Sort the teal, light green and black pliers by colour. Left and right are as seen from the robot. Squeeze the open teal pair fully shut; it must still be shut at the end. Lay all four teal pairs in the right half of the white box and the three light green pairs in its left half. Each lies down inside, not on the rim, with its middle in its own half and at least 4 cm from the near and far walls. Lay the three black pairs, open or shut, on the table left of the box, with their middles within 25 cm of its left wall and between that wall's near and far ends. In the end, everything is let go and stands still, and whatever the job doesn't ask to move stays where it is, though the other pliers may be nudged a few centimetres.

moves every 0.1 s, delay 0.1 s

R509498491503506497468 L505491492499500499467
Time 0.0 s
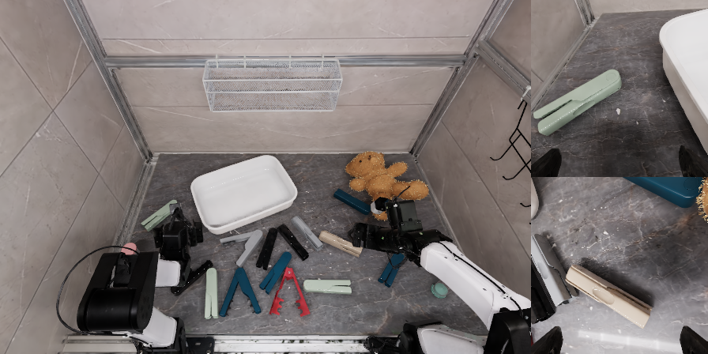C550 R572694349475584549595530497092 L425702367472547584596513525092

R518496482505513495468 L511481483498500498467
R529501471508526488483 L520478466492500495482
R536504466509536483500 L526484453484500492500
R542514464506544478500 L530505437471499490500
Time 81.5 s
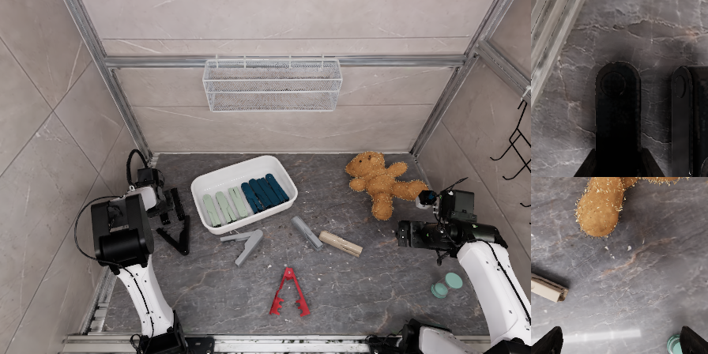C550 R603679343504588548599501490091 L402714390482589541591499542030

L500500499500500500510
L500500499500500500507
hold
hold
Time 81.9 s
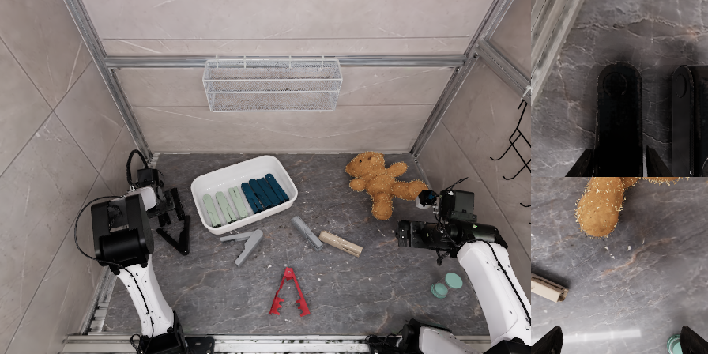C550 R603679343504588548599501490091 L402715390482589541591499542039

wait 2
L501479499502500501500
L501458498503500501500
L506436481503500501540
L510417468503500501540
L512428461502500501534
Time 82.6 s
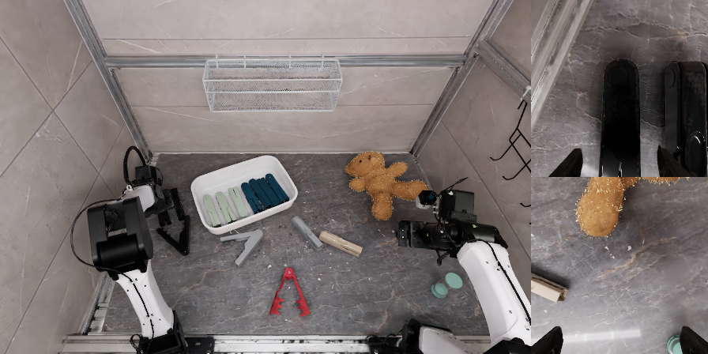C550 R603679343504588548599501490091 L402706388481589542591499542067

L513455456497500499513
L511489465493500498507
L508506476491500498500
L504505486494500498500
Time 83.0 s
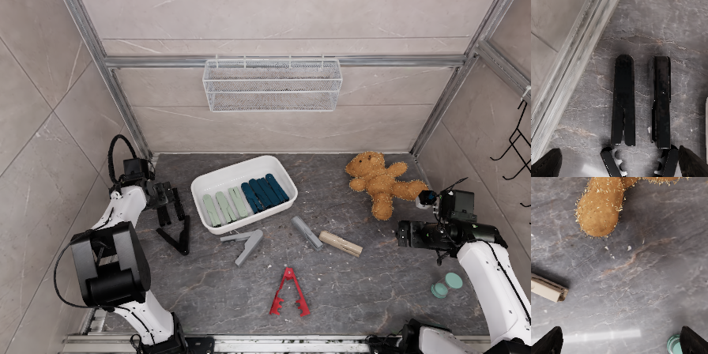C550 R603679343504588548599501490091 L405689379481587545591498542090

L503500492497500499500
L502498495
L502498496
L501497497
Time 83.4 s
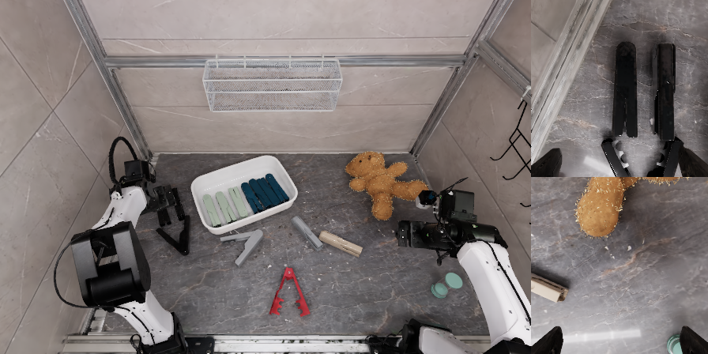C550 R603679343504588548599501490091 L406691377482589542591499542091

L501497498
L500496500
L500495501
L500495501
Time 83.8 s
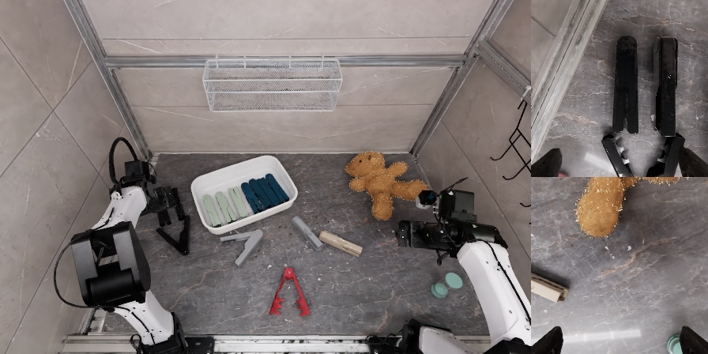C550 R603679343504588548599501490091 L406691376482590540591499542091

L500495501
L500496502
L500498502
hold
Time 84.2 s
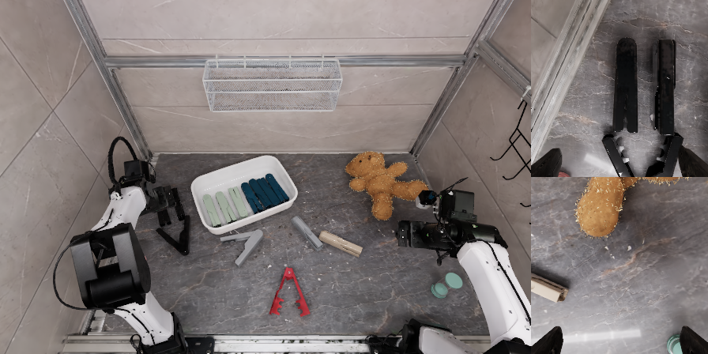C550 R603679343504588548599501490091 L406690376482589541591499542091

hold
hold
hold
hold
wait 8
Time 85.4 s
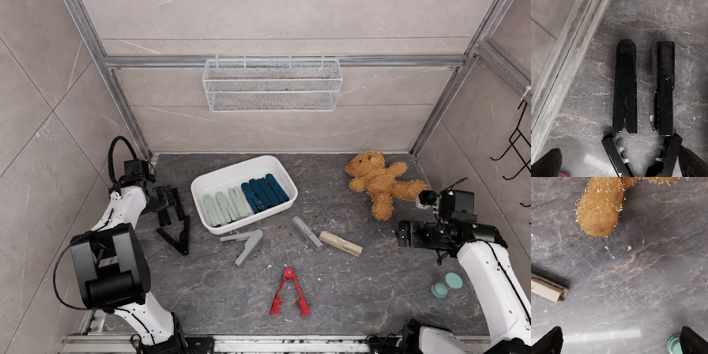C550 R603679343504588548599501490091 L406690376482589541591499542091

hold
hold
hold
hold
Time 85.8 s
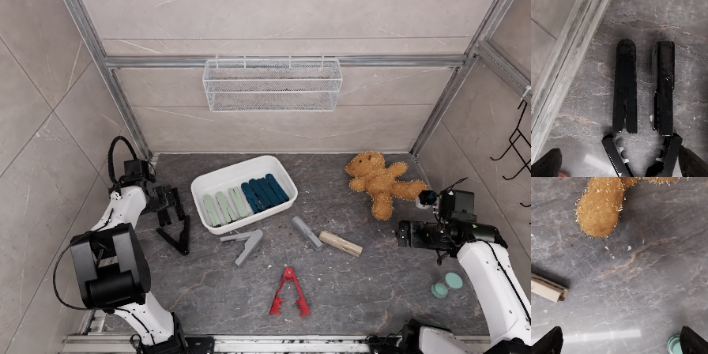C550 R603679343504588548599501490091 L406690376482589541591499542091

done
